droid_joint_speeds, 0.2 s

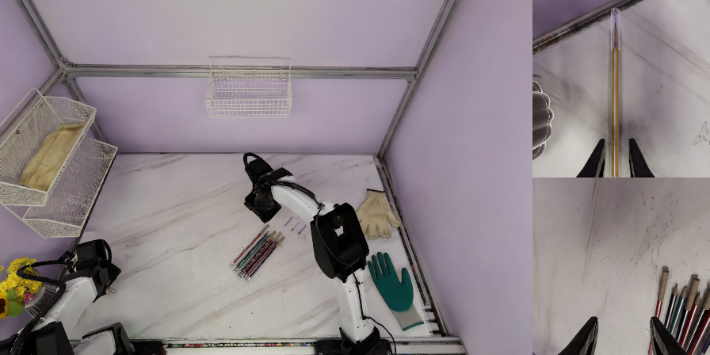R joints 30 122 100 -51 -4 71, 401 -46 84, 21 21 -96, -61 -74 -29, 46. L joints 18 63 21 -22 -19 -38, 197 425 33, 29 43 -86, 86 -50 4, 17. Camera -117 -57 906, 63 -2 -78, -1 -100 1

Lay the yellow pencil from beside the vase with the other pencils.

[0.00, 0.00, 0.00, 0.00, 0.00, 0.00, 0.50, 0.00, 0.01, 0.00, 0.01, 0.00, 0.00, 0.80]
